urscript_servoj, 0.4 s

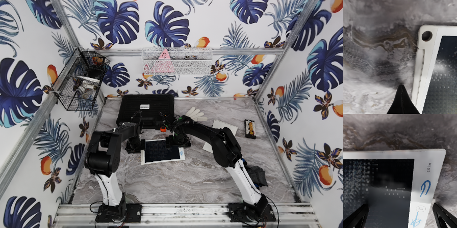R joints 44 138 114 -63 -3 38, 339 31 17, -2 8 -100, 10 -99 -8, 93. L joints -9 107 63 -46 0 -15, 311 258 13, -1 1 -100, 10 -99 -1, 0. Camera -121 60 897, 63 0 -77, 0 -100 -1
servoj([0.7620, 2.4148, 1.9922, -1.0983, -0.0578, 0.6567]) # right
rq_move(1) # right
servoj([-0.1624, 1.8707, 1.1012, -0.8057, 0.0009, -0.2604]) # left
rq_move(255) # left

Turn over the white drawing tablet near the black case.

servoj([0.7578, 2.4378, 1.9565, -1.0900, -0.0783, 0.6534]) # right
rq_move(0) # right
servoj([-0.2053, 1.8953, 1.0960, -0.7829, 0.0552, -0.2975]) # left
